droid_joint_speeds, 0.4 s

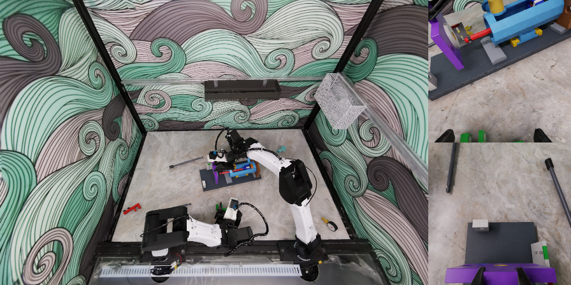R joints 34 126 106 -47 -42 -59, 358 69 132, -12 72 -68, 98 20 4, 26. L joints -84 101 44 -10 -65 -52, 178 11 73, 91 -8 -40, -17 -96 -20, 71. Camera -114 61 905, 64 1 -77, -1 -100 -2

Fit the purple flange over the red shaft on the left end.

[0.00, 0.00, -0.01, 0.01, -0.01, 0.01, 1.00, 0.00, 0.01, 0.01, -0.04, 0.00, -0.04, 0.27]
